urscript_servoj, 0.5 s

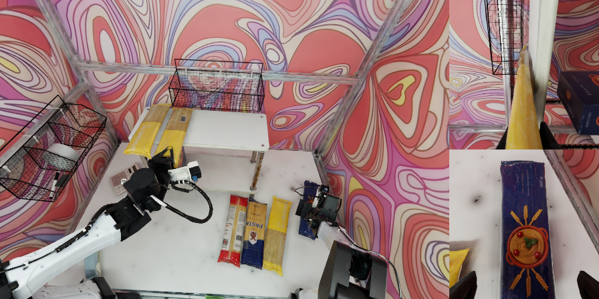R joints -20 86 39 -1 0 0, 352 -430 67, 63 -22 -74, -34 -94 -1, 93. L joints -40 73 55 19 -37 91, 376 124 358, 100 -4 0, 0 0 -100, 23. Camera -61 -64 861, 68 2 -74, 5 -100 2
servoj([-0.3412, 1.5073, 0.6771, -0.0129, -0.0022, -0.0024]) # right
rq_move(2) # right
servoj([-0.6932, 1.2777, 0.9644, 0.3293, -0.6374, 1.5826]) # left
rq_move(193) # left

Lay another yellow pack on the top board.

servoj([-0.3437, 1.5092, 0.6833, 0.0242, 0.0131, -0.0021]) # right
rq_move(0) # right
servoj([-0.6731, 1.3445, 1.0037, 0.2541, -0.6357, 1.5821]) # left
rq_move(255) # left
